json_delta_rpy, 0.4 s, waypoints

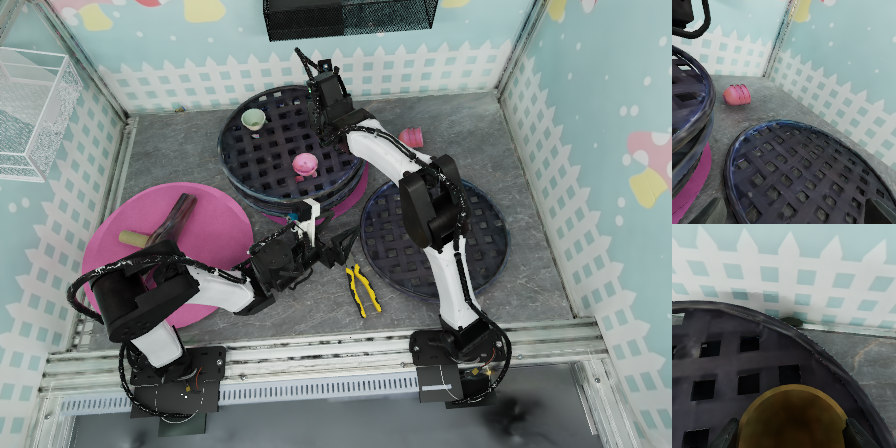R 566 -55 173, 83 8 -55, 10 -99 1, 59. L 247 -68 153, 65 -76 -5, -70 -62 36, 79. Camera -139 -50 899, 46 -1 -89, -6 -100 -2

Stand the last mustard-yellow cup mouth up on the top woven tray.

{"right": {"position": {"x": -2.4, "y": -5.9, "z": -10.0}, "rotation": {"roll": 1.2, "pitch": 7.9, "yaw": -12.4}, "grip": 0.52}, "left": {"position": {"x": 0.1, "y": -0.2, "z": 0.3}, "rotation": {"roll": 0.4, "pitch": 0.2, "yaw": -0.4}, "grip": 0.86}}
